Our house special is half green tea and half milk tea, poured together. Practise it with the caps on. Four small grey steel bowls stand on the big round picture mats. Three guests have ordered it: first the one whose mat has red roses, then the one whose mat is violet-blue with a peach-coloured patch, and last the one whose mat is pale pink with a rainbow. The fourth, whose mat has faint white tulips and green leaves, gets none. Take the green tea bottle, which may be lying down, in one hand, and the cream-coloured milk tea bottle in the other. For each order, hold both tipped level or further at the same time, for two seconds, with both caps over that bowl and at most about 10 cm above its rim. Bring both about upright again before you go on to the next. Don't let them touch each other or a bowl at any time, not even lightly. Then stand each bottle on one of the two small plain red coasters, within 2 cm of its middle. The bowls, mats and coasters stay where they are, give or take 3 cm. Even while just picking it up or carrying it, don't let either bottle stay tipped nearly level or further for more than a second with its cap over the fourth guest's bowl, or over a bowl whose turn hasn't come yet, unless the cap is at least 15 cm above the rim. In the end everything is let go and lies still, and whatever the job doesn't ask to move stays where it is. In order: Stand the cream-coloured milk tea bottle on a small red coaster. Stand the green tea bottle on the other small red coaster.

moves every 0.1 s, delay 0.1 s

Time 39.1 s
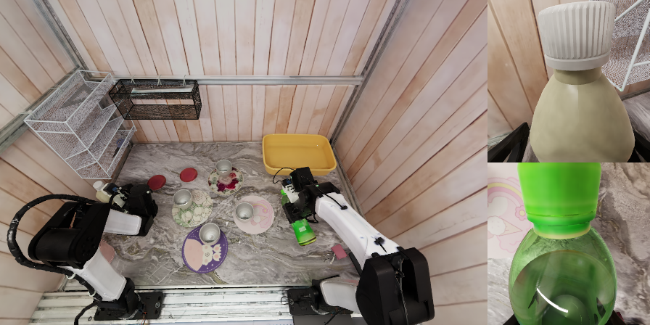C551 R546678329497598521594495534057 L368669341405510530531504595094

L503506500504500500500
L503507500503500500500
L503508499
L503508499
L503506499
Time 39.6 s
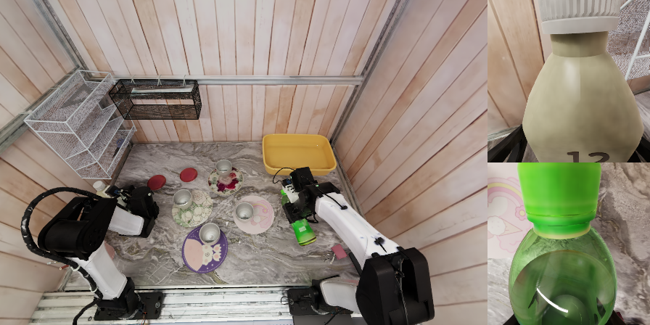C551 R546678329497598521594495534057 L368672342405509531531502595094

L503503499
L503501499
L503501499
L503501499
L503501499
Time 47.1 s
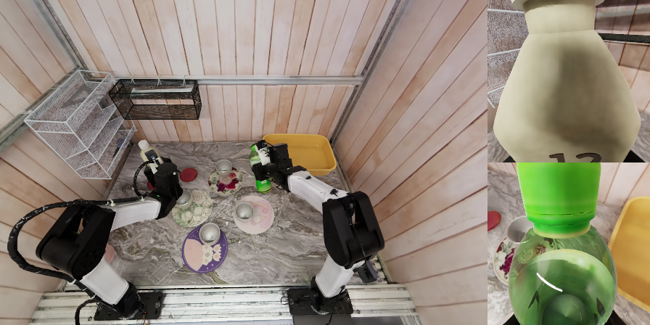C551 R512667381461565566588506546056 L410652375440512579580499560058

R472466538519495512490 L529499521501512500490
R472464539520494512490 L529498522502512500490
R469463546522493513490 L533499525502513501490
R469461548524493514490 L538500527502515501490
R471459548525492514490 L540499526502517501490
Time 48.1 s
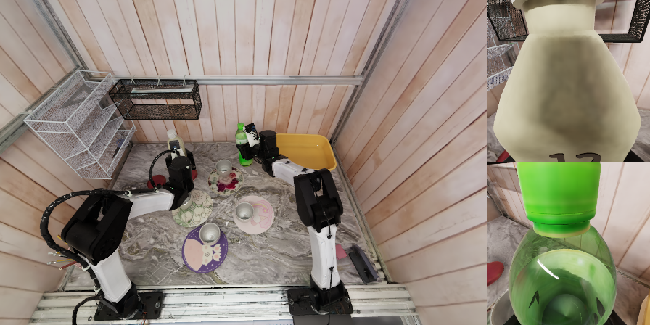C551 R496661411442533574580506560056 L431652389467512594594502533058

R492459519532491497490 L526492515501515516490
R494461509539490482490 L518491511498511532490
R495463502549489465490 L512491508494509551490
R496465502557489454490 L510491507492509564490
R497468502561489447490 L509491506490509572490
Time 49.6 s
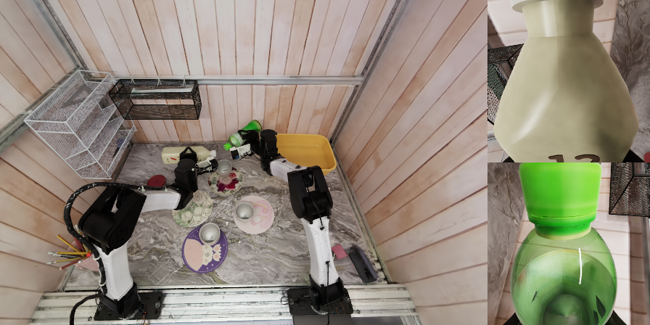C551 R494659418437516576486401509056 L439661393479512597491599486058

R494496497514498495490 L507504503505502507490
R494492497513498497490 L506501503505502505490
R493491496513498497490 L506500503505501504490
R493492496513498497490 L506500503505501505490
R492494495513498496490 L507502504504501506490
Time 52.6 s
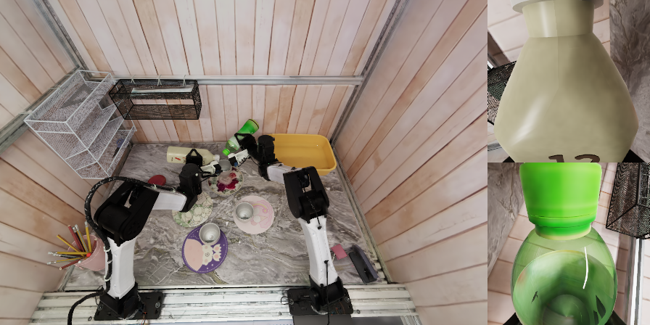C551 R491661417436509576475404490056 L442664395481506598476596489058

hold
hold
hold
hold
hold
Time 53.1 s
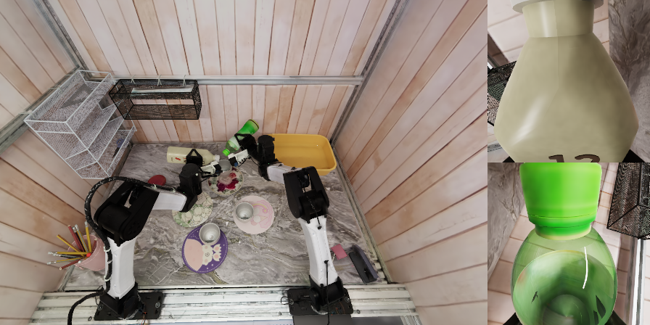C551 R491661417436510576474404491056 L442665395481506598476596489058

hold
hold
hold
R503489502495500507490 L497486498502500492490
R506479503490501513490 L494473497503499484490
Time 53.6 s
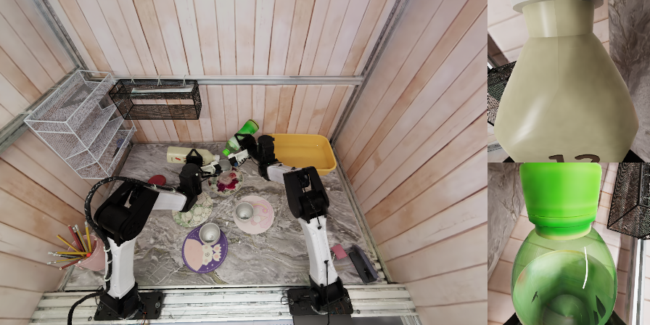C551 R491661417436510576474404491056 L442665395481506598476596489058

R508469504485501518490 L491459495505499478490
R510456506484501522490 L490443493507499473490
R508452505475503535490 L490445495513497456490
R504449503467505548490 L490459496515495441490
R500454500460505558490 L492478498516495429490
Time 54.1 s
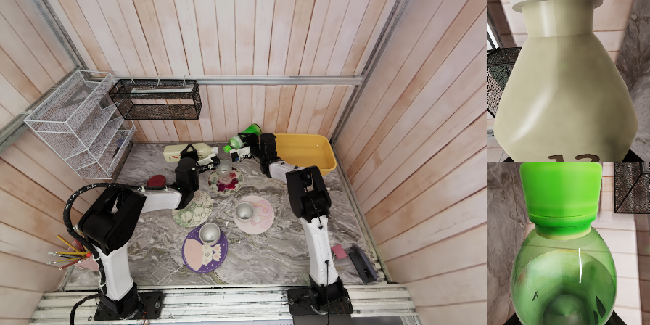C551 R494662418437516576496402517056 L442655394482507598507600494058

R498461500454506563490 L494491499515495423490
R498466500451506566490 L495491499516495419490
R497467500450506567490 L495489499517495417490
R498465500453506565490 L495488499517495420490
R498465500456506562490 L495488499516495424490
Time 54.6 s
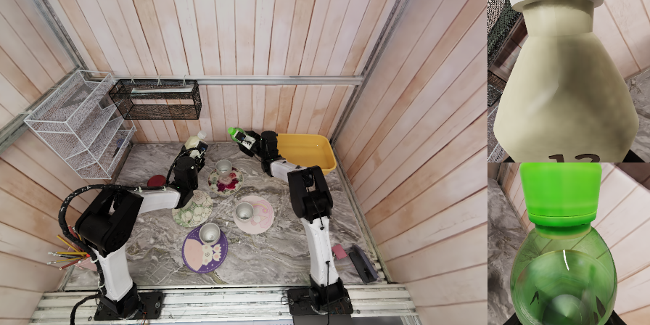C551 R494660418437516576560447561056 L441654394481509598583555511058

R497462492470503545490 L495485489511496445490
R496460483483501529490 L495482479506497465490
R494458470493499516490 L495479465502499481490
R492457461498498510490 L494475454501499489490
R490460466502497507490 L496477459501499493490
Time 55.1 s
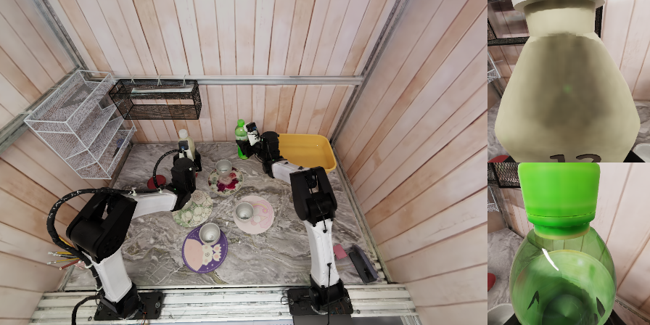C551 R495657413436517575576499565056 L440653389482512598598504517058

R489462466504498505490 L496481458500499495490
R491466465504498504490 L493488457498498497490
R493470461503499504490 L491494452496498498490
R492468459504499504490 L490496450496497499490
R492466458505499504490 L490496450496497499490
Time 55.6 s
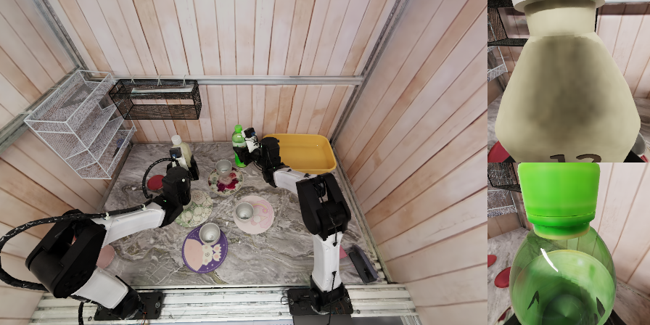C551 R492653398434520572574502567056 L441646373486514598599497515058

R492466457506499504490 L489499449496497500490
R494468470506499505490 L489502462496496501490
R494471470506500505490 L487506462496496501490
R494474467505500504490 L486509460495496502490
R494478458504500504490 L486513451494497502490
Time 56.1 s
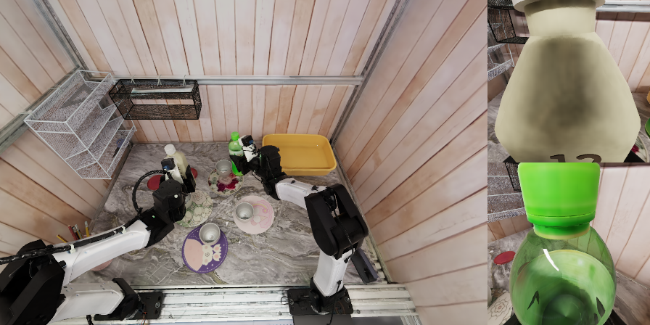C551 R489649383432519571573501569056 L441643357488516598599494513058

R493476468504499504490 L487510461495496502490
R493475469505499504490 L485511463495496502490
R495477468504500504490 L484516462495495504490
R495483459503500504490 L482521454493496505490
R495483468503500504490 L484520463494496506490
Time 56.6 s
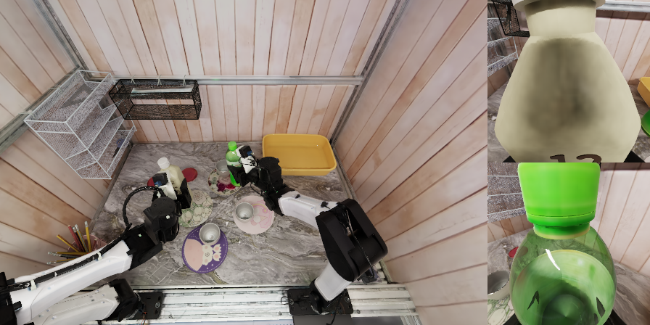C551 R488648368431520570572500570056 L440643342491518598599492511058

R494483469503500504490 L481519465495495506490
R496485468503501504490 L479521463496495508490
R497488462502501504490 L479524458497495509490
R495488458502500504490 L477523458498496509490
R495489459502500504490 L474523461499494510490
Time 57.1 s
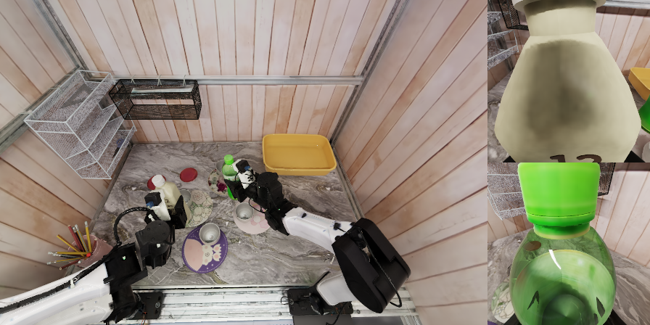C551 R485647352430520568570500572056 L440645327496520598599491506058

R497491470501501503490 L473523470499493511490
R499495474501502503490 L473524475500492512490
R500499477500502502490 L473524478500492512490
R501500483512499491490 L475521484499495529490
R500495492524496480490 L477517491498497545490
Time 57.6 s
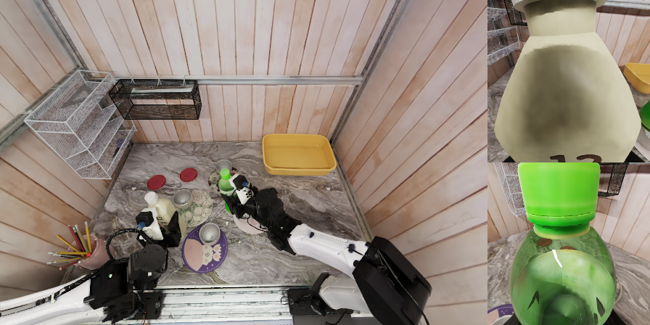C551 R483648338428520567568498574056 L437648316499518598600491503058

R501491500540494466490 L478514497498500565490
R501490501550491457490 L480513498497503579490
R500490500556489451490 L482513498496505587490
R499490500559488448490 L483511498495506591490
R499490500560488447490 L483511498495507592490
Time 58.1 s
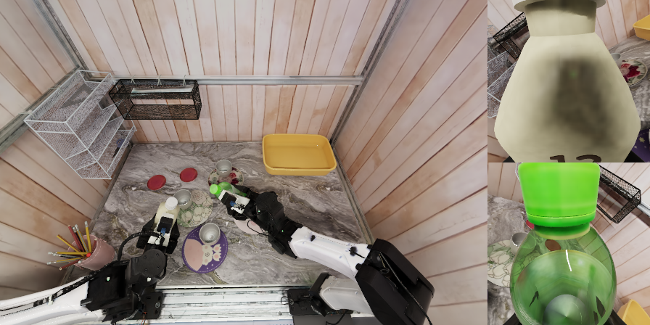C551 R484649337430520568545439565056 L436649315497518598585553493058

R499491500560488446490 L483510498495507592490
R497503499550490456490 L485521499496505579490
R496513498538492467490 L487531500497502563490
R495515498526494479490 L487531500498499545490
R494516499519496485490 L488528500499498535490
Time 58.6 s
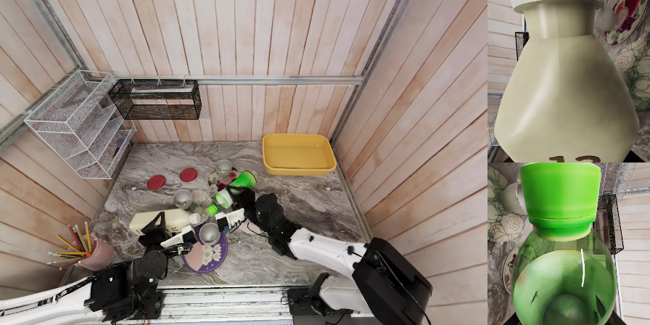C551 R484651337430520569495403522056 L436652315497517599522596484058

R493508500517497491490 L489521501501497526490
R492503500515497494490 L489519501501496521490
R493501500513498496490 L489518501501496519490
R494500500511498497490 L488514501501495516490
R495498500509499499490 L486513500501495514490
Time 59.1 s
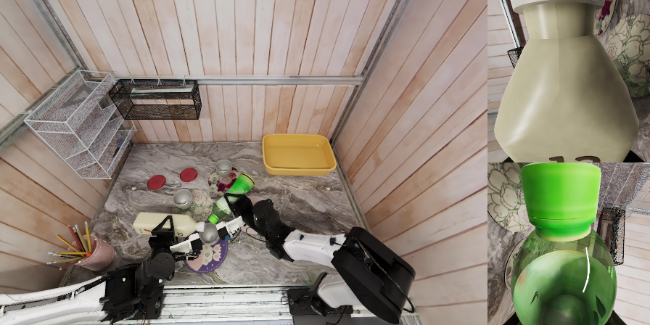C551 R483661336431522569475403505056 L438660315497517598493598482058

R494499500508499499490 L486513500501495514490
R494500500508499498490 L487514501501495515490
R493501499508499498490 L487516501500495516490
R494501499508499498490 L487515501500494515490
R495499500506499499490 L485512500500494513490
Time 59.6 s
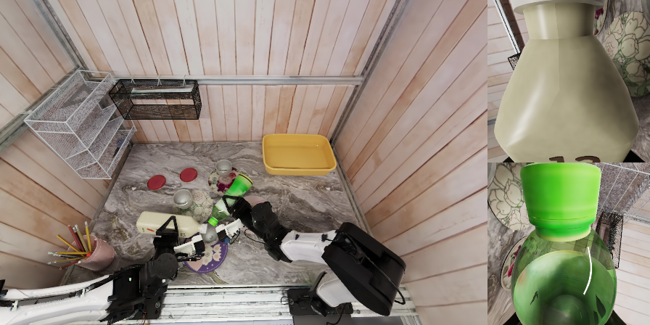C551 R482662336430520569471404499056 L439663316497517599486598483058

R496496501505500501490 L484509499501494510490
R497494501504500502490 L483507499501494509490
R497495501503500502490 L482508499501494509490
R497496500 L482509498501494510490
R497497500 L482509498500494510490
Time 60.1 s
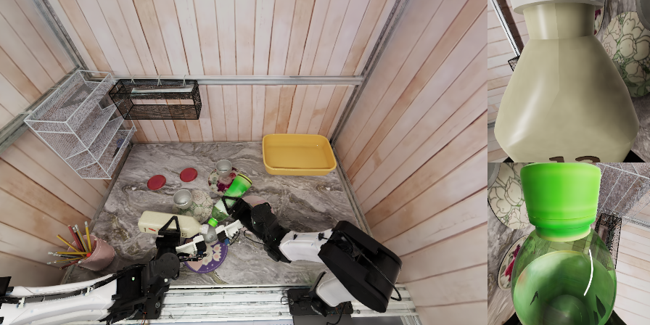C551 R482663336430519569469405495056 L440664316497517599482597483058

R497498500 L484507499500494509490
R498498500 L488503499501495506490
L491502499501496504490
L494503499500498503490
L498501500
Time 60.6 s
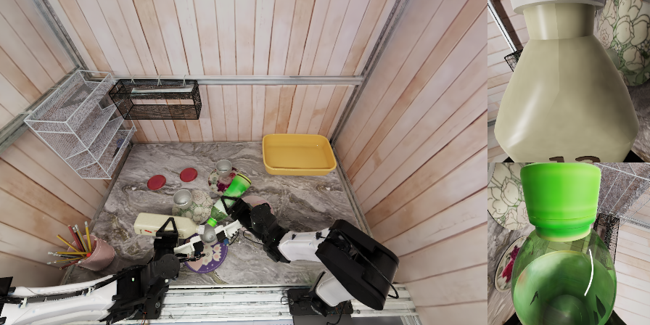C551 R481662336430517569470405493056 L436665316491515598477596483058

hold
hold
hold
hold
hold
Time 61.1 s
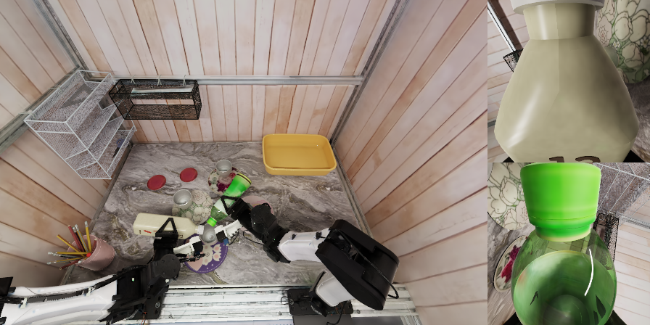C551 R481662336430517569470405493056 L435666316490516598475595482058

hold
hold
hold
hold
hold
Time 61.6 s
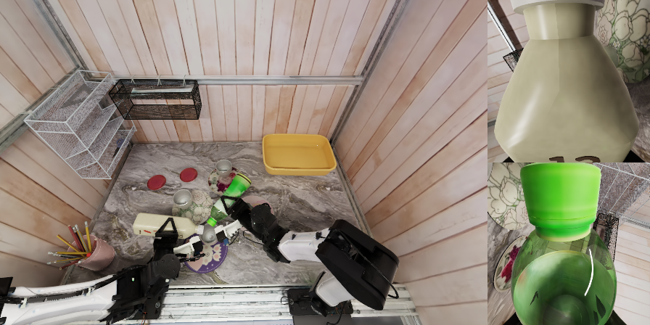C551 R481662336430517569470405493056 L435666316490516598475595482058

hold
hold
hold
hold
hold
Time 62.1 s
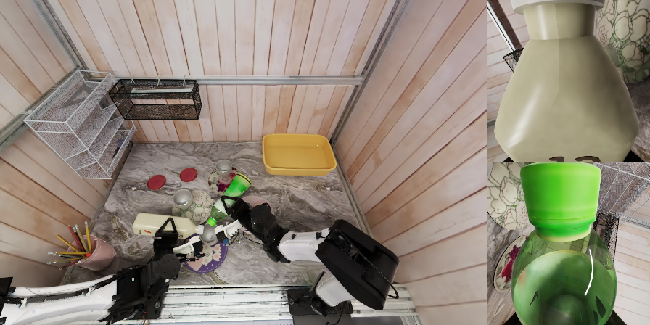C551 R481662336430517569470405493056 L435666316490516598475595482058

R503486502494501505490 L498487498501499492490
R506471503489502511490 L495474497502498484490
R509456505484504517490 L493460496503497476490
R509442508482505521490 L493454496503496473490
R507459507469507531490 L495471496503494461490
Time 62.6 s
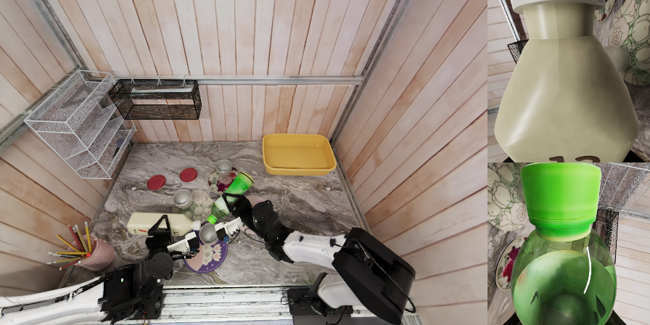C551 R483655336430517570479402502056 L433657315490514599493599485058

R504482503456507540490 L497490497503491449490
R501504500445507547490 L498503498504489437490
R500510500439508552490 L499504498506488428490
R500504501438510557490 L501499499508487420490
R500500502438511559490 L501497499509487417490
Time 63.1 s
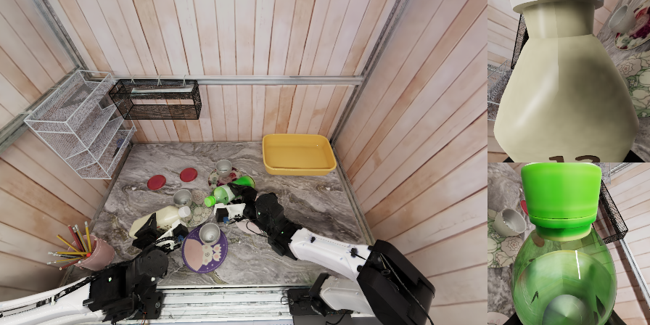C551 R483647337430517570529418549056 L431652314489517598558581493058

R500498502441511557490 L502496499509487420490
R500498502444511554490 L502496499508488424490
R505494506460508539490 L507493504505492446490
R511490510475506526490 L512490508503497466490
R519486515488505515490 L522485514502502480490
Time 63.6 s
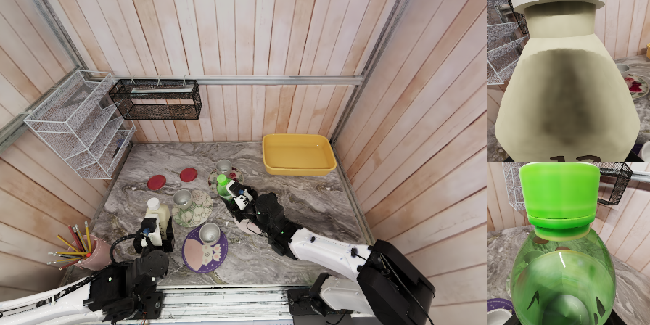C551 R484647337430518569568487573056 L431653315489518598599512509058

R524482517495505511490 L529481520501505487490
R528480518499504509490 L536477526502507490490
R530481517501503507490 L540473530503509491490
R532486517501502506490 L543474533505510492490
R533490515502501505490 L544474534506511492490
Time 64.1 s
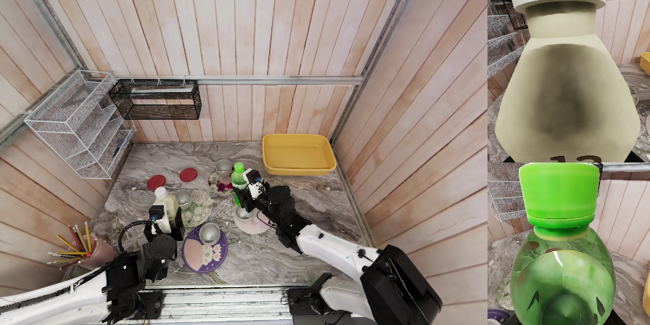C551 R495645346435516574575499566056 L439651323491520597600505508058

R522493508501499504490 L536474525507509492490
R522496506502499504490 L537474526508509491490
R524496506504499504490 L539475529509509491490
R518495504504498504490 L533478525508508492490
R522497506504500504490 L535480524509509492490
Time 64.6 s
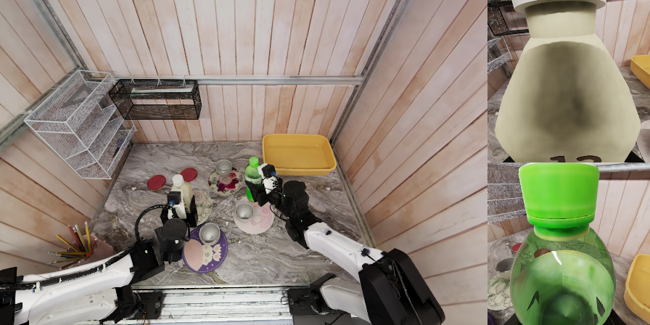C551 R507646351438515577578501563056 L449650334496519598600506503058

R521499506505500504490 L536479523510509491490
R523505506505500503490 L540483523511508491490
R526510507504502503490 L541487520511509492490
R521508505504501503490 L536490508512508491490
R515504502505500503490 L533491500512508491490
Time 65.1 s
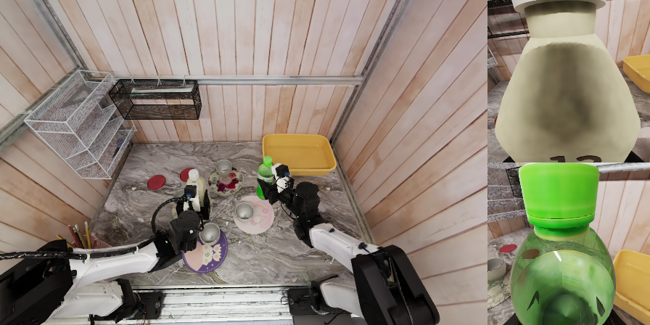C551 R518649355442512581581501558056 L458654342500516599600508499058

R508497501515498489490 L525485497511508507490
R503494499524496474490 L518482496510508524490
R500493499535495457490 L510481497510507545490
R500496499541495446490 L508484498510507559490
R501497499546495439490 L508487498509508569490
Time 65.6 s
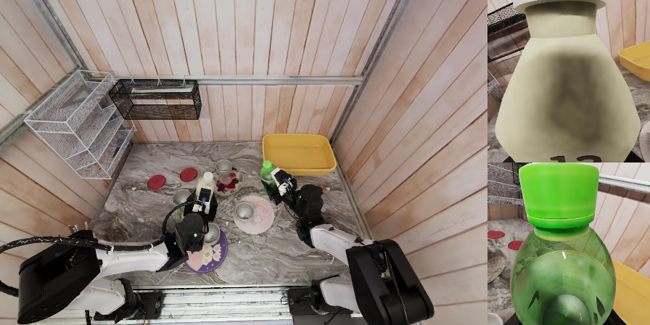C551 R520650355442508581576470557056 L463654342503510599593536494058

R501498499548496436490 L509489498508508574490
R501498500549496435490 L509490498508508576490
R501498500549496435490 L509490498508508576490
R500509499540497446490 L511502498507508562490
R498517499530497458490 L512511498506507546490
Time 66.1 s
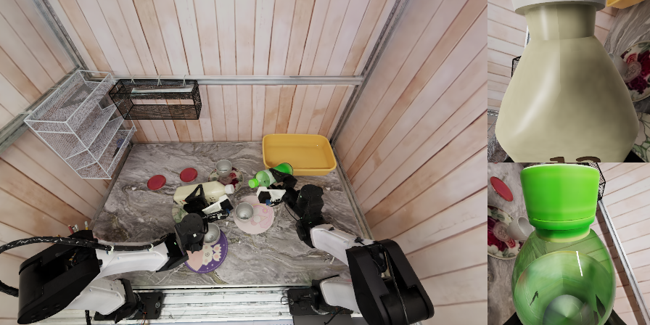C551 R520650355443507582523406524056 L463654342502508600527596492058

R498519498520498472490 L512513498505506529490
R499516499515499480490 L511512497505506519490
R497509498514499486490 L511506497506506512490
R497506499513499488490 L512502497506506507490
R497505498511499491490 L512501496505505505490
